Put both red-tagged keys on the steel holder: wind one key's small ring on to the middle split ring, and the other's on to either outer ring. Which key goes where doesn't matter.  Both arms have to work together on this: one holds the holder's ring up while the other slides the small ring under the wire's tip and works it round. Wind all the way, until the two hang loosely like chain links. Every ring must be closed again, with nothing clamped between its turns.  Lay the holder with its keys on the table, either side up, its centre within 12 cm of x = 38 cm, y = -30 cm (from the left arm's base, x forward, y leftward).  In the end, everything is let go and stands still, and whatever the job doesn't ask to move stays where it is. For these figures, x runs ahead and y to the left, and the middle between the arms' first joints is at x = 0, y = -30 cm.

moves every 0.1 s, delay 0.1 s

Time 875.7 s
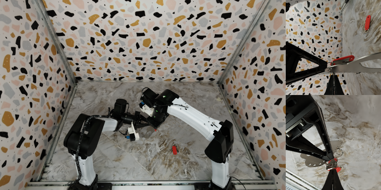C550 R519681352494599513570495571002 L515684353598509482492600504002

R497498497 L500498500
R498499498
R498500498
hold
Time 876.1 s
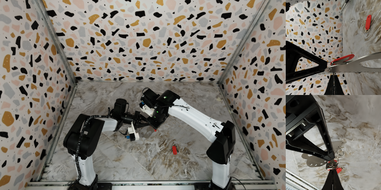C550 R518681351493599514571495571002 L515683353598509482492600504002

hold
hold
hold
hold
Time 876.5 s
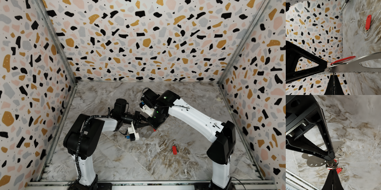C550 R518681351493599514571495570002 L515683353598509482492600504002

hold
R500500499500501500500
R501500499499503500500
R501500498498506500500
R502499498498509499500 L500499500
R502499497497512498500
R502498497496514497500 L500498500
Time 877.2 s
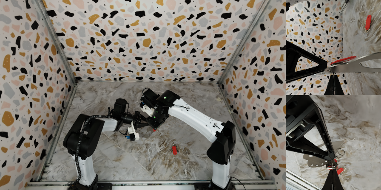C550 R518681351492599514575497566002 L515683353598509482492600504002

R501498497495516497500 L500498501
R500500498494517496500 L500500502
R500503499494517496500 L501503503498498502500
R499504500494516497500 L501504503497498502500
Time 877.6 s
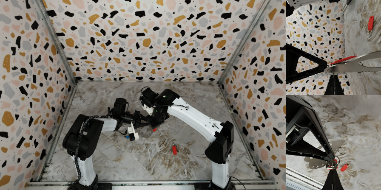C550 R517679350494599511584498555002 L515681352598507480494600507002

R499504500496513497500 L501504504497498502500
R498503501496511497500 L500504504497498502500
R498503502497508497500 L500504504498498502500
R498504502498505498500 L501504503497498502500
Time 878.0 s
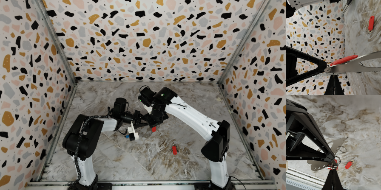C550 R517678350496599509589499545002 L515681352598507480494600507002

R499505502498503498500 L501505503497498502500
R499505502 L500505503498498502500
R499505502 L500505503498498502500
R499505502 L500504502499498502500
